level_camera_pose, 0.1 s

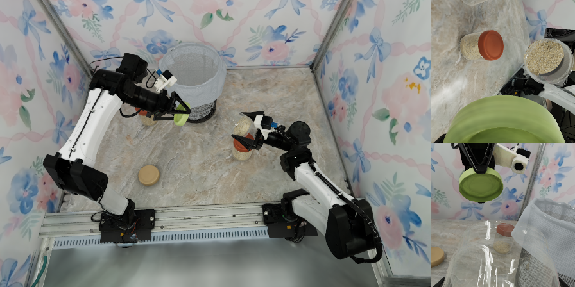R 85 672 422, -94 -7 34, 35 -22 91, 78. L -106 631 440, 81 59 0, 57 -78 -26, 81. Camera 938, 1 88 47, 100 -1 0
R521668355406493534535478591078 L473658360581559500557422474081

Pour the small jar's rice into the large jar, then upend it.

R530677352407508536535488593067 L464668361570571506572431492040
